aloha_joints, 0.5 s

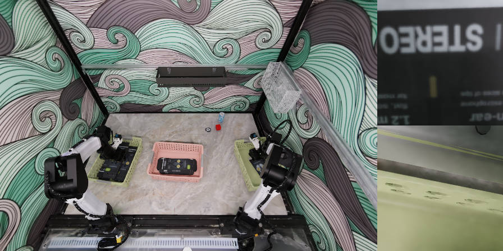R joints -30 109 62 -19 -17 -46, 384 -465 21, 50 6 -87, 32 -94 12, 58. L joints 10 97 64 -48 3 17, 322 350 60, 16 -3 -99, -13 -99 1, 81. Camera -133 -66 883, 65 1 -76, 0 -100 -1
[0.183, 1.692, 1.111, -0.842, 0.056, 0.296, 0.86, -0.515, 1.896, 1.077, -0.325, -0.294, -0.807, 0.61]

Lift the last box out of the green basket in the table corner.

[0.183, 1.692, 1.111, -0.842, 0.056, 0.296, 0.85, -0.515, 1.894, 1.072, -0.319, -0.295, -0.807, 0.55]
